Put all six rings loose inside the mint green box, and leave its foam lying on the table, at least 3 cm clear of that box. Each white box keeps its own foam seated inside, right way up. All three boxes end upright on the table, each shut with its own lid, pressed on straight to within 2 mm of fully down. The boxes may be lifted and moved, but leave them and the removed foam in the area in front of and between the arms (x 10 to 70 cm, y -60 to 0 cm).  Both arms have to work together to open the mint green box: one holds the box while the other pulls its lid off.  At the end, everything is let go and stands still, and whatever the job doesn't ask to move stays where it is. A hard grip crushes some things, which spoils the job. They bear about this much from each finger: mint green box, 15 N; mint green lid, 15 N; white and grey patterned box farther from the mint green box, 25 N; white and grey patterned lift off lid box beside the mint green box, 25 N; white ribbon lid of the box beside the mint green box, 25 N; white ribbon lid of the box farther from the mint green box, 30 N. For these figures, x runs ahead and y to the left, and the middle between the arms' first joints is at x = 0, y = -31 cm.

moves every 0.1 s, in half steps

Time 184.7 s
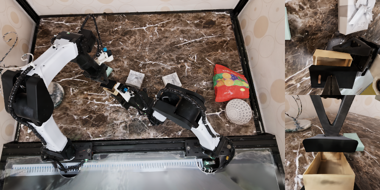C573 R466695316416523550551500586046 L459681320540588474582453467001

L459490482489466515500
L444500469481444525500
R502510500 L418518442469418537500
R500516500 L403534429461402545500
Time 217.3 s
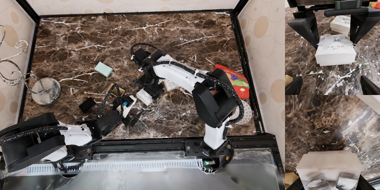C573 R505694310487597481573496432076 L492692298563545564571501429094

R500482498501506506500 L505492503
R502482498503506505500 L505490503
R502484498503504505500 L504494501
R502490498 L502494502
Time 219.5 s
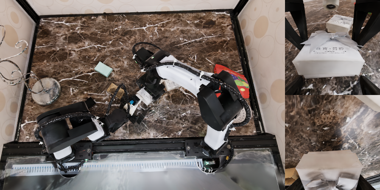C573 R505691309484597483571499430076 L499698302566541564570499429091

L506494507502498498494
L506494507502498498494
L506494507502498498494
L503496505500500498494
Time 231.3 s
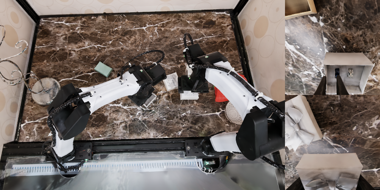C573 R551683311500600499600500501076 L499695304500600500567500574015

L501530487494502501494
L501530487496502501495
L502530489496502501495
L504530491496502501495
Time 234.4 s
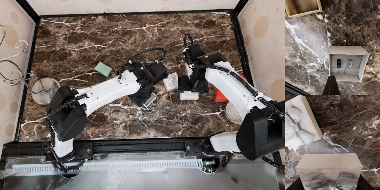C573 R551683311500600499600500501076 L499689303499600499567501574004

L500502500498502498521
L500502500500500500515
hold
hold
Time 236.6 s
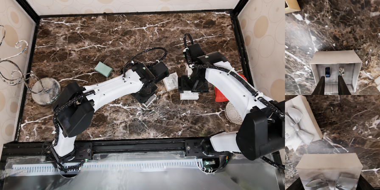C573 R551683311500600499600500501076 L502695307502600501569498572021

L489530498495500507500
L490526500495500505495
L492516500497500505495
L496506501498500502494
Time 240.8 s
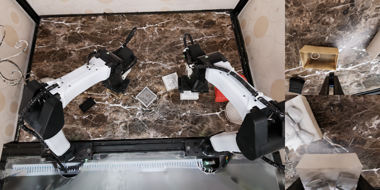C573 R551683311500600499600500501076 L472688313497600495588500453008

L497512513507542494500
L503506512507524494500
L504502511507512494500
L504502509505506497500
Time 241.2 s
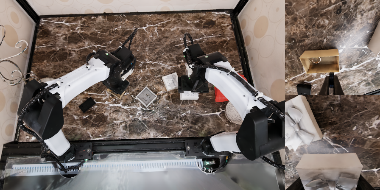C573 R551683311500600499600500501076 L472689314498600496581499441008

L504502507505504497500
L503502505
L503502503
L503500503
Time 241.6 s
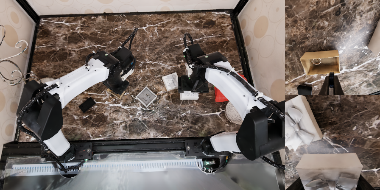C573 R551683311500600499600500501076 L472689314499600498580499440008

L501500504
hold
hold
hold
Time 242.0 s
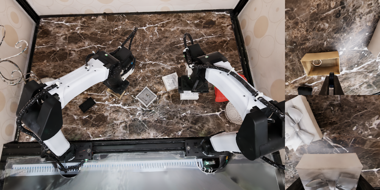C573 R551683311500600499600500501076 L472689315500600499580500440008

hold
L503512505498490500500
L506524511498482500500
L506540511498482500500
L506554509498486500500
L503562503496492501500
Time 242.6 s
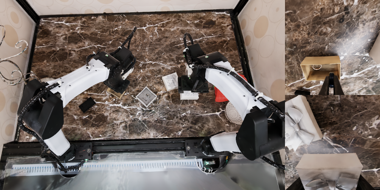C573 R551683311500600499600500501076 L473691316501600500583499444008

L500562500497494503500
L502546502496494501500
L505532503496496501500
L505524503
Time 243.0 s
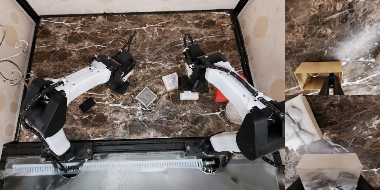C573 R551683311500600499600500501076 L472696316501600500584499445008

L502522500497496503500
L502522498495496503514
L500522498495496503506
L500518498495496503500
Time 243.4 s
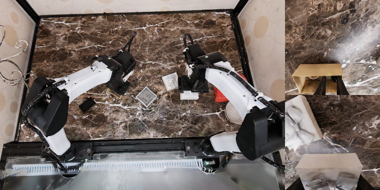C573 R551683311500600499600500501076 L473697316501600499584499446016

L500510500
L498510500
L498510498
L498510498
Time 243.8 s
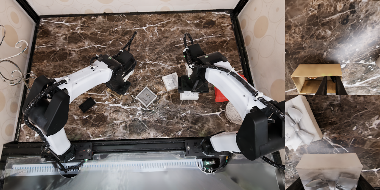C573 R551683311500600499600500501076 L473697316501600499585499447014

L498488498
L498466498
L508450498498486502500
L520440496500472500500
L541450489500438500500
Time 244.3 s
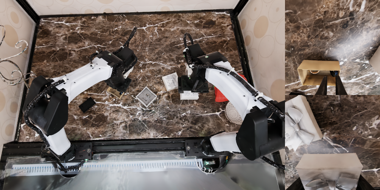C573 R551683311500600499600500501076 L475692317501600499589499455014

L557464479498410502500
L594478469498384502508
L619490464497368503508
L615496465497364503505
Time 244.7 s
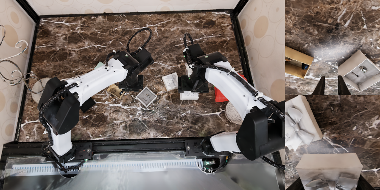C573 R551683311500600499600500501076 L491690314501600500600499503021

L601498468497364503500
L566498475497378503500
L545500480497392503500
L523500483497416503500
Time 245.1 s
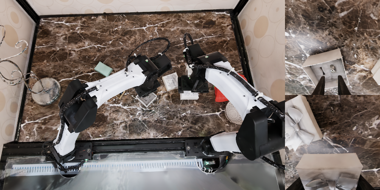C573 R551683311500600499600500501076 L504691312501600500586499551021

L515500484497436503500
L508496488497460503500
L504494489497478503500
L500492490497490503500
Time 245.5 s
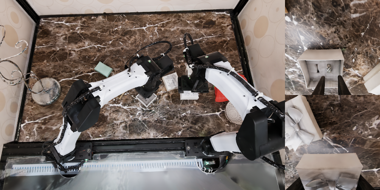C573 R551683311500600499600500501076 L506692312501600500569499572021

L497490488497496503500
L497492488
L497492488
L498492490
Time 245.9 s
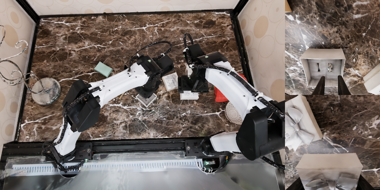C573 R551683311500600499600500501076 L506692311500600499568500573021

L500494492
L501496494
hold
hold
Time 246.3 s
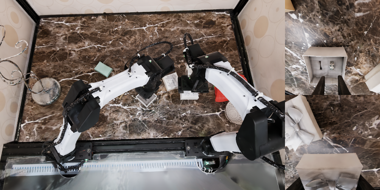C573 R551683311500600499600500501076 L506691310499600499568501573021

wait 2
L500514502
L501528506
L499538506
L497546507
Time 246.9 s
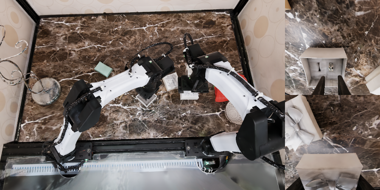C573 R551683311500600499600500501076 L506693310500600498568502573021

L497542505
L501536504
L501526504
L501518504
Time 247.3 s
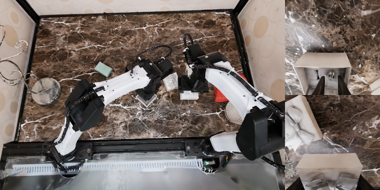C573 R551683311500600499600500501076 L506697310499600498568502573021

L499514504
L498512502
L497512503
L496512501
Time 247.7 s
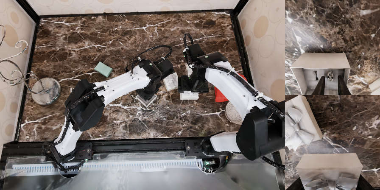C573 R551683311500600499600500501076 L506698310500600498568501573021

L496510501500502502495
L498508500500502502495
L500504502500502500494
L500500502502502500494
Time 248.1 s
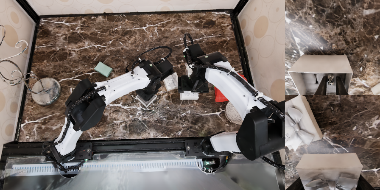C573 R551683311500600499600500501076 L506699310500600498569502573014

L498498502502500500494
L498498500500500500495
L498496500500500500495
L500496502502500500495
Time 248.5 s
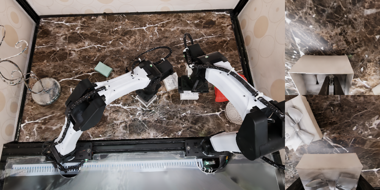C573 R551683311500600499600500501076 L506699310499600498569502572008

L500498502502500500495
L500498502502500500495
L500496502502500500507
L500486502
L500474502
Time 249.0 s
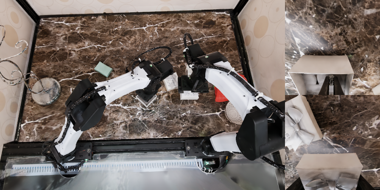C573 R551683311500600499600500501076 L506699310499600498569502572008

L500458502
L500442502
L500434502
L498434502
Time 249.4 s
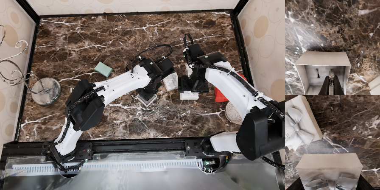C573 R551683311500600499600500501076 L506696311499600498569502572008

L496446499
L496454499
L498460500
L500462502
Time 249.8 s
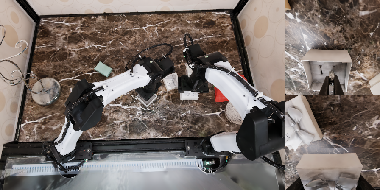C573 R551683311500600499600500501076 L506694310498600497569504572008

L503462503
L503462503
L503466503
L500478502
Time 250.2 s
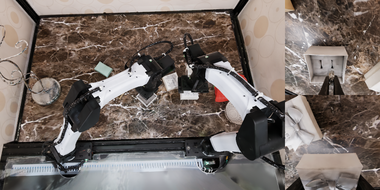C573 R551683311500600499600500501076 L506690311500600499569501572008

L498492500
L498504498
L498506500
L500506500
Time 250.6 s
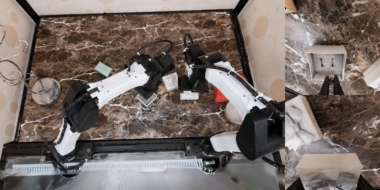C573 R551683311500600499600500501076 L506689310500600499569501572008

L500506500
L488498501498518500500
L476490503498534500500
L442480506498570500500
L408470508500600500500
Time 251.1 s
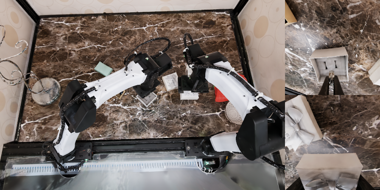C573 R551683311500600499600500501076 L503688311499600498578502562008

L375474511500620500500
L365480517501634496500
L379500520501634496500
L396516520503632495500
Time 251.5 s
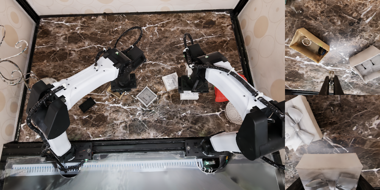C573 R551683311500600499600500501076 L478684312498600496600502505008

L430526517503618495500
L452528515503604495500
L475524516505582493500
L485520514507562492500
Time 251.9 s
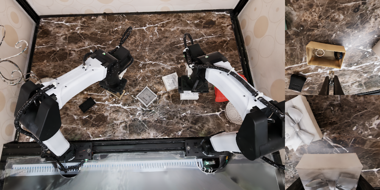C573 R551683311500600499600500501076 L469687313497600495593501462008

L494512511507540492500
L503506512505524493500
L506502511505512495500
L506504509503506495500
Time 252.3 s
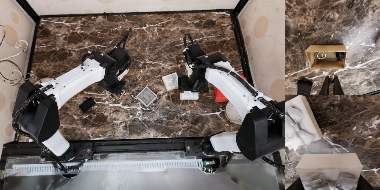C573 R551683311500600499600500501076 L468688313498600497585500447008

L506504509503502495500
L506504507503500495500
L503502505
L502504502
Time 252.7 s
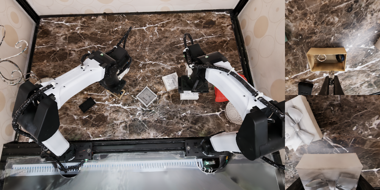C573 R551683311500600499600500501076 L468689314499600498585500447008

hold
hold
hold
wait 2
L500512498
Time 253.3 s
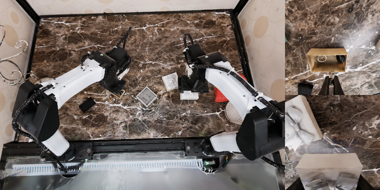C573 R551683311500600499600500501076 L468689314499600499585500447008

L501526496
L501540496
L503548497
L506546501
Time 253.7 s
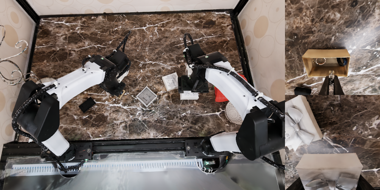C573 R551683311500600499600500501076 L467694313499600499585500447008

L509546502
L509536502
L506530501
L504522499
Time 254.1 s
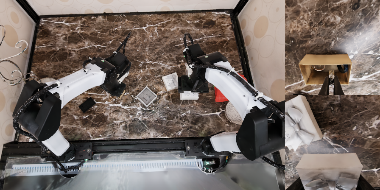C573 R551683311500600499600500501076 L468696314500600500585500447008

L503520497
L501518496497500503514
L501510496498500500506
hold
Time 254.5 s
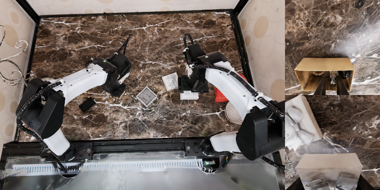C573 R551683311500600499600500501076 L468699314499600499585500447016

hold
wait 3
L500478498
L500454500
L503442495509502494500
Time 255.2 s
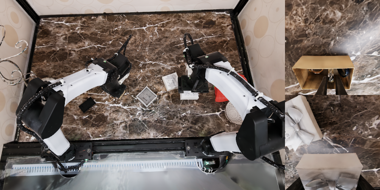C573 R551683311500600499600500501076 L467698313499600498585500447014

L511434494519504486500
R477498499497486503500 L517442482533506474500
R453494500493470506500 L519460473540508469500
R404492500489450506500 L530474469554512458540
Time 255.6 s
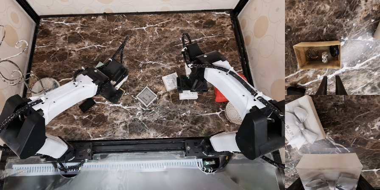C573 R548682312500600499600501507076 L467692306508599510582499443023

R363494499483434508500 L544474474568514446540
R343500495479430507500 L553468482579514438540
R346504490479434507500 L563456497582512435540
R368508488478440505500 L565448515577508438532
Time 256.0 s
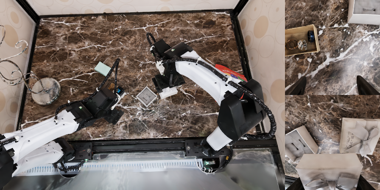C573 R523681314497600492591506541076 L470695294533588534575497434087

R386512484478442505500 L560444522572504444513
R414516482480448500500 L550440530559500452500
R437522481479452498500 L541438530548498459500
R461528480483462498500 L534438536536496468500
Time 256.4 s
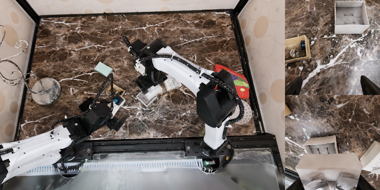C573 R508683314498599485578511562076 L474695292549572549571499430094

R475532481485472497500 L528444535527494476500
R490526482489482496500 L521452530521494483500
R493518487491488498500 L513462524515494486500
R494512489494492499500 L511468520514496489500
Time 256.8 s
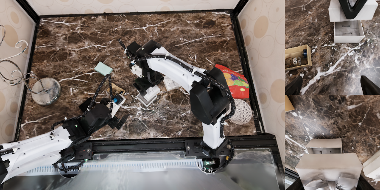C573 R506686313500598482573512567076 L476692294552567553572499430094

R494510489494494499500 L508470519512496491500
R494510491494494499500 L508474517510496492500
R494510491494494499500 L504482511507498494500
R496510491494496499500 L502490508
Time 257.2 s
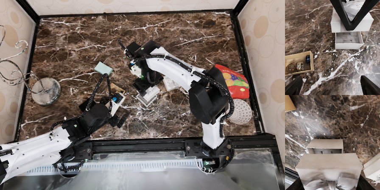C573 R506686313500598481572513568076 L477689296554563556573499431094

R498506492 L501496504
R501502494
hold
hold
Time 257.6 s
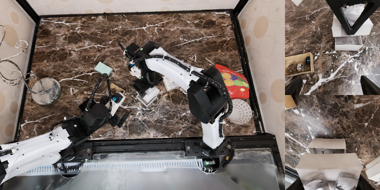C573 R505687312501598479572514568076 L477688296554562557573499431094

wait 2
R496504501
R490508502
R488510503
R488512503
R489514504502500500500
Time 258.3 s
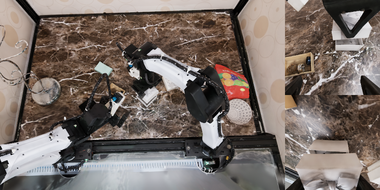C573 R504688311502598478571514569076 L477688296554562557573500431094

R489512506
R489514506
R491516508
R494516510
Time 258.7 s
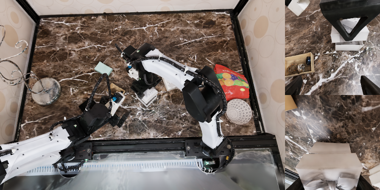C573 R503690311502598478570514569076 L477688296554562557573500431094

R497514507
R499512504
R500510502
R502510502
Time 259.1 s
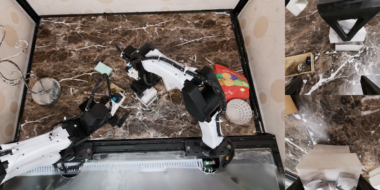C573 R503690312501598479570514570076 L477688296554562557573500431094

R505510495
R506510489
R507506486
R503498487
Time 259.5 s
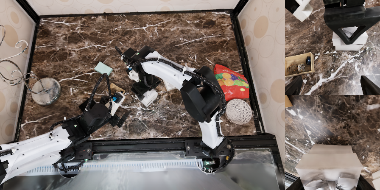C573 R504693310503597477571514569076 L477688296554562557573500431094

R501494487
R501492487505502503500
R497494486509502504500
R497498486511502504500
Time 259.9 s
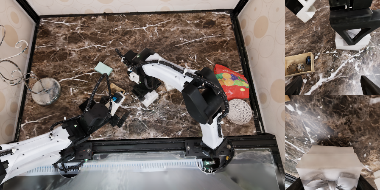C573 R504693309503598480571512570076 L477688296554562557573500431094

R497502486511502504500
R496506489513502503500
R496508491517502504500
R500500500500500500500
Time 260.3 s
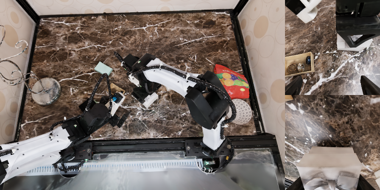C573 R504693307502599486570508571076 L477688296554562557573500431094

R500500500500500500500
hold
R503494503
R503494503
R503494503
R503494503507502503500
R502496502513502503500
